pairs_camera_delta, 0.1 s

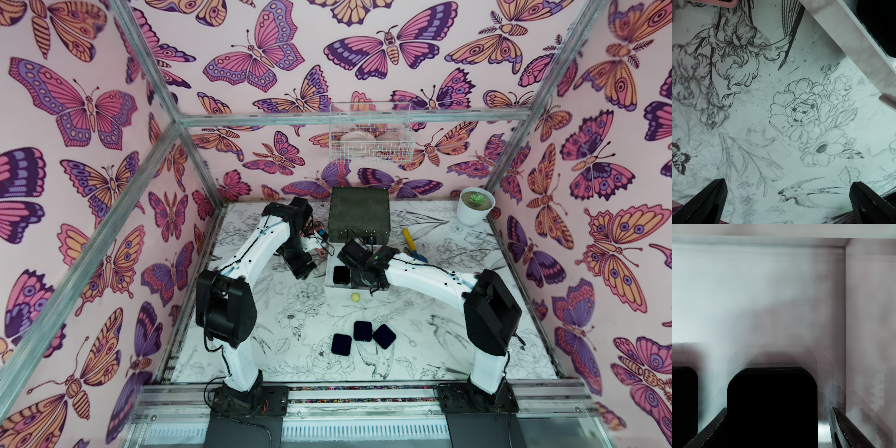R 106 168 882, 8 23 97, 100 2 -9, 66. L -120 130 855, 2 61 79, 60 63 -50, 82. Camera 898, -2 -63 -78

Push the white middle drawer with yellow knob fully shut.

R: position x=+0 y=-25 z=-54 rotation rx=+4.5 ry=+0.2 rz=+2.0 grip=-1 | L: position x=+0 y=+0 z=+0 grip=+1
